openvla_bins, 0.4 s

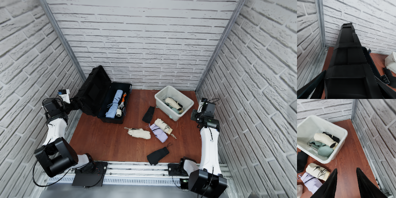R 330 104 782, 18 -5 98, 96 23 -16, 45. L -495 1 815, 17 -53 83, 97 -7 -24, 84. Camera 915, 3 -63 -78

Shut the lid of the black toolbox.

128 128 128 128 128 128 123 167 125 117 134 86 163 116
